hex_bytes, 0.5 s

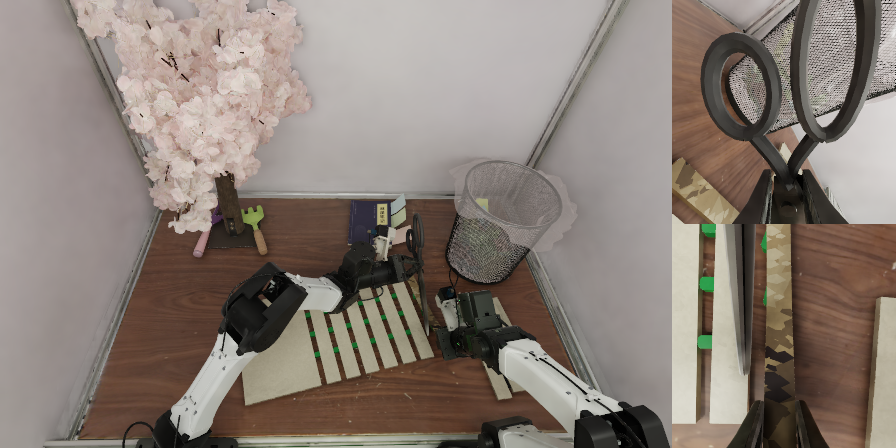R 278 846 391, -12 89 45, 97 0 26, 21. L 221 781 558, 93 14 35, 29 -85 -43, 22. Camera 888, 2 75 66, 100 -2 0

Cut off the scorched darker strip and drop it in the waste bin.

7F17E57F98157F380FFFF8797BE7997D17D275FFFF
